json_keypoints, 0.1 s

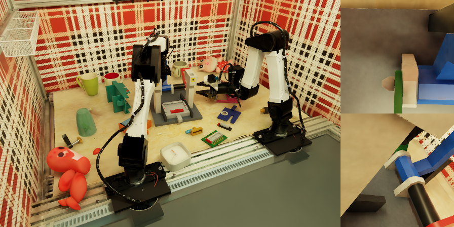R 350 -120 86, 61 78 -15, 68 -42 60, 34. L 469 42 85, 27 -4 -96, -15 -99 0, 5. Camera -517 394 640, 75 -32 -58, -39 -92 0
{"right": {"points": [276.7, -213.2, 104.1, 331.2, -108.3, 69.9, 368.3, -131.1, 102.4]}, "left": {"points": [437.2, 46.5, 200.4, 467.2, 29.9, 84.8, 470.9, 54.5, 84.9]}}

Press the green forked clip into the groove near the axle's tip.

{"right": {"points": [276.7, -213.3, 103.9, 331.3, -108.4, 69.9, 368.2, -131.0, 102.2]}, "left": {"points": [442.9, 45.7, 191.4, 472.6, 32.0, 75.6, 475.5, 51.8, 75.7]}}
